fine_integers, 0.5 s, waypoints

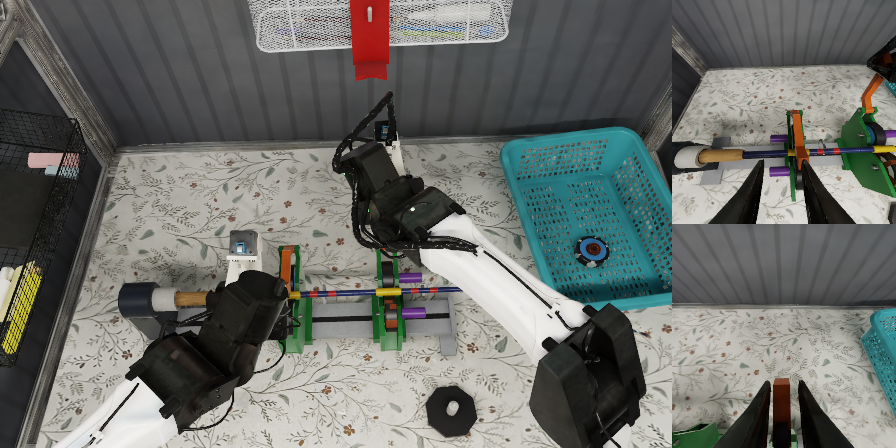R 492 -30 209, 75 1 -66, 2 -100 1, 28. L 317 156 226, 80 1 -60, -2 -100 -4, 35. Camera -16 -7 924, 53 7 -85, 2 -100 -7
49218,-3040,20919,-28607,-393,-12894,2810,31688,15592,22565,-27891,568,-13885,3543

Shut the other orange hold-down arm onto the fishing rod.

49202,-2991,20901,-28606,-471,-12871,2248,31694,15587,22537,-27891,572,-13873,3612
